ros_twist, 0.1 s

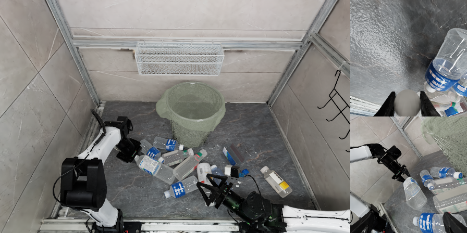R 136 -46 208, 64 77 -5, 59 -53 -61, 92. L 284 250 96, 0 -25 -97, 87 -48 12, 31. Camera -115 74 874, 65 -1 -76, 0 -100 1

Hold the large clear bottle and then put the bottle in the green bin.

right_twist: {linear: {x: 0.000, y: 0.000, z: 0.000}, angular: {x: 0.00, y: 0.00, z: 0.00}}
right_gripper: {position: 0.092}
left_twist: {linear: {x: -0.041, y: -0.062, z: 0.019}, angular: {x: -0.46, y: -0.44, z: 0.19}}
left_gripper: {position: 0.000}
